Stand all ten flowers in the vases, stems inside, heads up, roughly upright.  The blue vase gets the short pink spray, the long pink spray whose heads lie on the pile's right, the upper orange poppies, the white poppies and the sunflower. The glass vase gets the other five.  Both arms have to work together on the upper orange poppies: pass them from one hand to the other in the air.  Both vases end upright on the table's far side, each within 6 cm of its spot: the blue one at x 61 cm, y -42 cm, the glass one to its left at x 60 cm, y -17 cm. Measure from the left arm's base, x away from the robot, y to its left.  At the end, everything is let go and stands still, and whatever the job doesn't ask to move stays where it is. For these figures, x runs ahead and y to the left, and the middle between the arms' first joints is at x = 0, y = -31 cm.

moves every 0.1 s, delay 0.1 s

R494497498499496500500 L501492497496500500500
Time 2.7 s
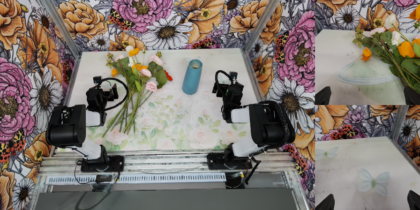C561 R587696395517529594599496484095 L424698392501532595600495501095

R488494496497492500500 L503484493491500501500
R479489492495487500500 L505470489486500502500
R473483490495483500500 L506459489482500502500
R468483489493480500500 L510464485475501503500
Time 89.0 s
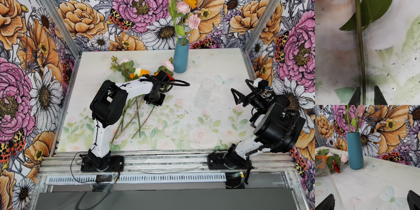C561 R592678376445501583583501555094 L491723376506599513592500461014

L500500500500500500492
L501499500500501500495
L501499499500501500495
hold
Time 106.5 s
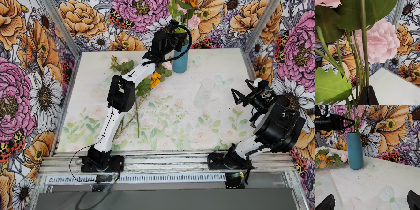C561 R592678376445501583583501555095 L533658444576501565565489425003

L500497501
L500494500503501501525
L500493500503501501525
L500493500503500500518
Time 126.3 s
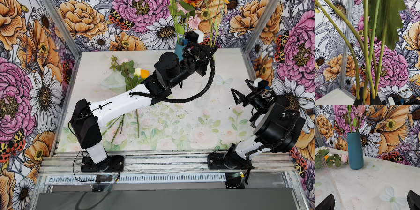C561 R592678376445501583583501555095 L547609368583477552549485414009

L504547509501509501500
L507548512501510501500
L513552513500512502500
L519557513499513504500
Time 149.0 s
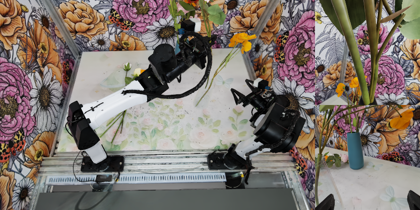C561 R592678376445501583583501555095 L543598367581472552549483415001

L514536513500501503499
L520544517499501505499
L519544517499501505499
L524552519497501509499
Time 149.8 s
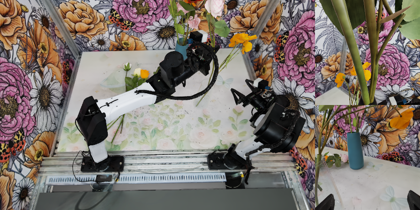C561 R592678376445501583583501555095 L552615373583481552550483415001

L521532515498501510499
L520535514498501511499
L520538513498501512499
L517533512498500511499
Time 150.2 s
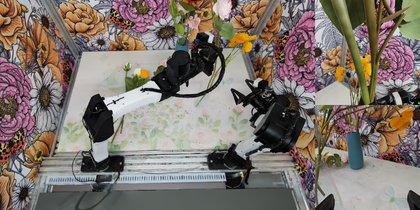C561 R592678376445501583583501555095 L557619376584488553551484415001

L517534512498500511499
L516533511498501511500
L516531511498500510500
L513529509499501509499
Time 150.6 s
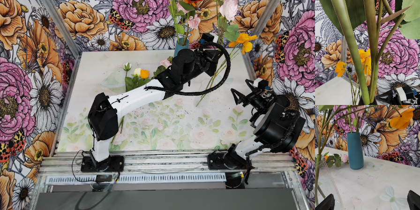C561 R592678376445501583583501555095 L560623378585495553552485416001

L512528508499501508499
L511527508499500508499
L513526508499501508500
L512526508499501508499
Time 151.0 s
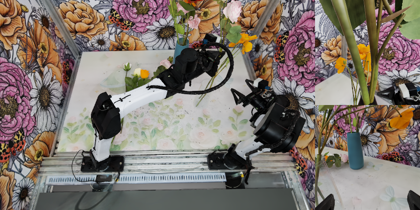C561 R592678376445501583583501555095 L561626379585499553553486416001

L512527509499500508499
L511527508499500507499
L510525507499500506500
L507522507500500505499
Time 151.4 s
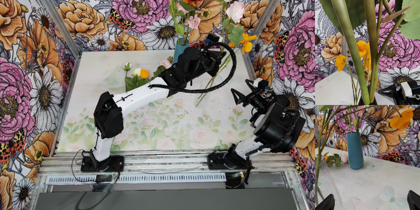C561 R592678376445501583583501555095 L563628380585503553553487416001

L506519507500500505527
L506517507500500504527
L506517506500500504519
L506519505500500504500
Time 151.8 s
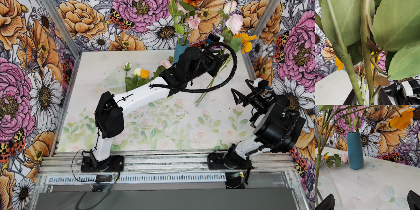C561 R592678376445501583583501555095 L564629380585503553553488416027

L504517503500501503500
L502510502
L500504500
L500502499
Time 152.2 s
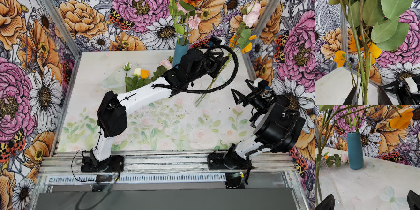C561 R592678376445501583583501555095 L565633381585506553553489416027

L500502500
L499502500
L499502500
hold
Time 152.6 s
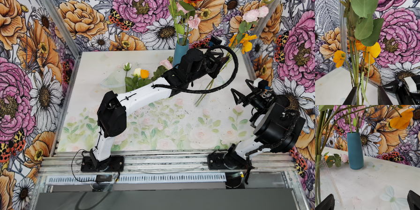C561 R592678376445501583583501555095 L565634381585507552552489416027

hold
L499496501
L499496501
L499497501
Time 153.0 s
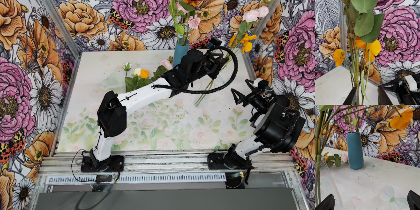C561 R592678376445501583583501555095 L565634381585506552552489415027

L499498500
L499498500
hold
hold
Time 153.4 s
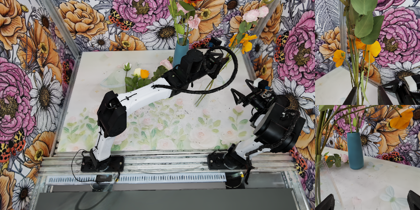C561 R592678376445501583583501555095 L565634381585506552552489415027

hold
L488496494
L478493487
L466488480
L458470476501499497500
L458461476503499495500
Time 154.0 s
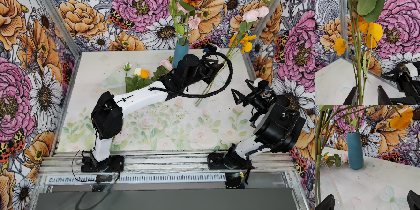C561 R592678376445501583583501555095 L558639376585512552553489416027

L457467481501498497500
L456483486497497500500
L456499491494496504500
L457514496490495508500
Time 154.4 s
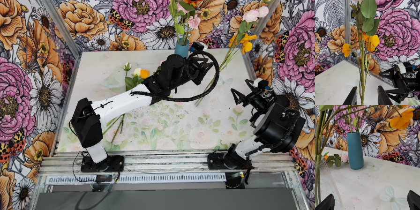C561 R592678376445501583583501555095 L544631371584509554555488417027

L459523500487494510500
L464526502486494511500
L463530503484494512500
L462532502484493513500
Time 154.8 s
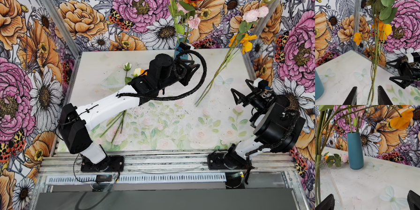C561 R592678376445501583583501555095 L533636373579522558561485422027

L463531500484494512500
L462530499484494512500
L461531500483493512500
L463530499484494512500
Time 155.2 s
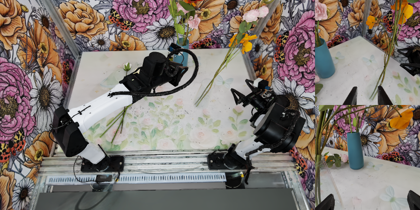C561 R592678376445501583583501555095 L522644376571537560568482429027

L462532498484494512505
L460533497483494512505
L462530496484494512500
L461531496483494512500
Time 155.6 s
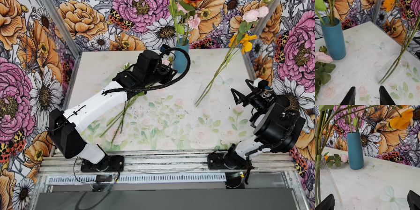C561 R592678376445501583583501555095 L510652378562552559575481437032

L461531495483494512500
L463527496484495511500
L462526496484494511500
L462526496484494512500
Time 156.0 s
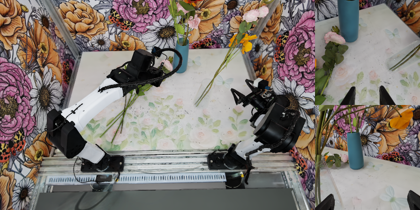C561 R592678376445501583583501555095 L499661379552566555582481445032

L465523496485495511500
L465524498485496512500
L464527498484496513500
L466527498484496513500
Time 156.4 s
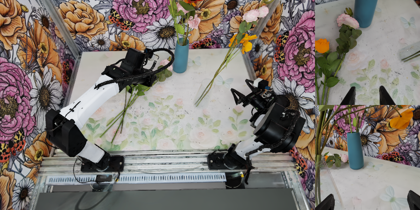C561 R592678376445501583583501555095 L487668381542576550587482454032

L464529497484496513505
L463528496484496513505
L465526496484496513500
L464526496483496513500
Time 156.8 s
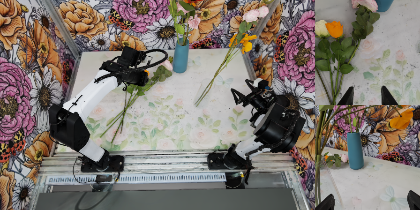C561 R592678376445501583583501555095 L476676383531586541591485462036

L463527497483495514500
L463525495484495513500
L463525494484496513500
L467521493485497513500
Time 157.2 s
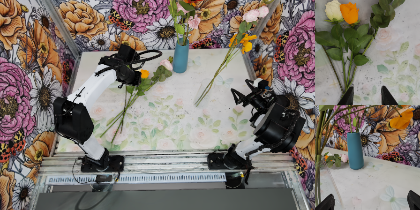C561 R592678376445501583583501555095 L466683384521593532595489469036

L470518493486497512500
L474516492487497511500
L480512490489498509500
L482510490490499508500
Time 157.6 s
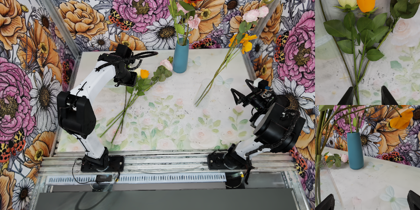C561 R592678376445501583583501555095 L460688386513596525596494474036

L484508490491499507500
L484508491491499507500
L485508491491499507500
L486508491491499506500
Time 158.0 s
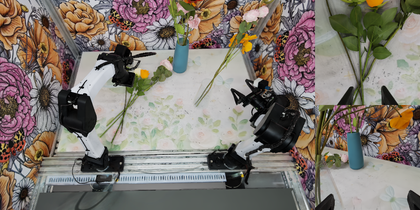C561 R592678376445501583583501555095 L457690386510597522597496475036

L486507491491499506500
L486507491491499506500
L488505490491499506500
L491504489492500505500
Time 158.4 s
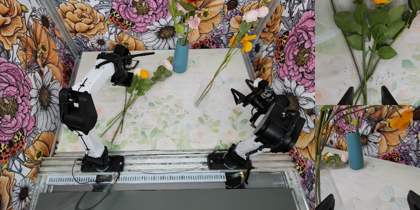C561 R592678376445501583583501555095 L454692386508598520597497477036

L493503488492500505500
L493502488493500504500
L493502489493500504500
L494503489493500504500
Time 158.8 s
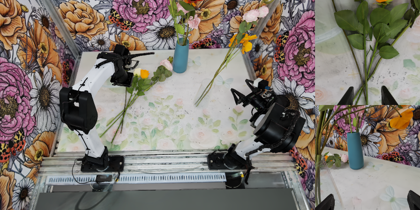C561 R592678376445501583583501555095 L454692386507598519597497477036

L494503490494500504500
L495503490494500503500
L496502492496500502500
L498501495
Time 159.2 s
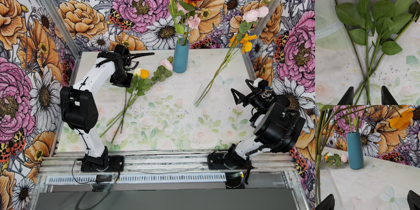C561 R592678376445501583583501555095 L453692384504599515597499477036

L499500498
hold
hold
hold
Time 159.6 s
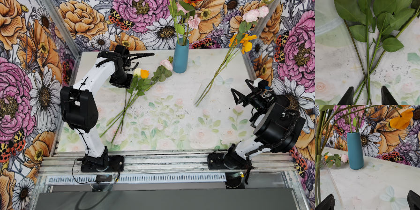C561 R592678376445501583583501555095 L452692384504599514597499477036

hold
L502511504
L502523507
L503538510500499500494
L503549510499498500494
L503545510500498500490
L503541512502498499488
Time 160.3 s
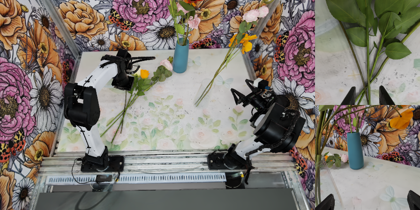C561 R592678376445501583583501555095 L453704385503599511597499477028

L504535513503498499490
L503528510503497499500
L502527507502497499500
L502525505
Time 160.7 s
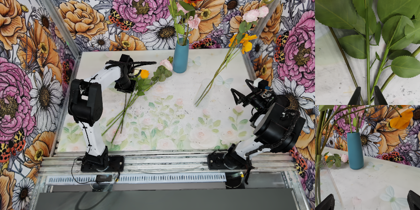C561 R592678376445501583583501555095 L453712388504599513597499477019

L502524504
L501520502
L501518501
L501516501
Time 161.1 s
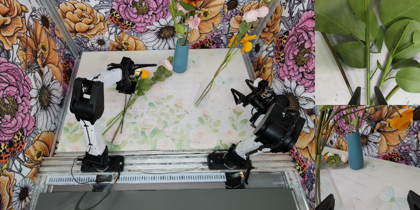C561 R592678376445501583583501555095 L454717390504599515597499477019

L500517500
L500518498
L500518497
L500518498
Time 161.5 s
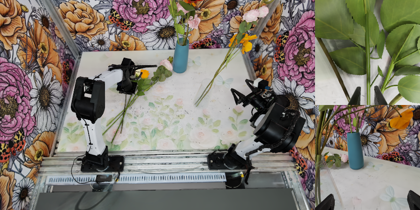C561 R592678376445501583583501555095 L454720391504599515597499477019

L500515498
L500512497
L500509496
L499509496
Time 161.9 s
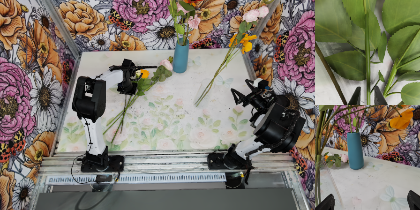C561 R592678376445501583583501555095 L454721391504599515597499477019

L500508495
L499509495498498500494
L499507496498498500494
L500504498499499500491
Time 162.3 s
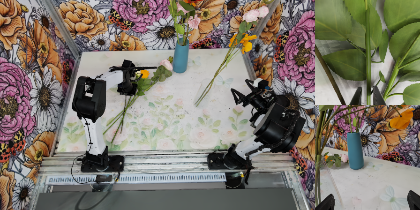C561 R592678376445501583583501555095 L454723391504599514598499479013

L500502499500500500492
L500501499500500500494
hold
hold
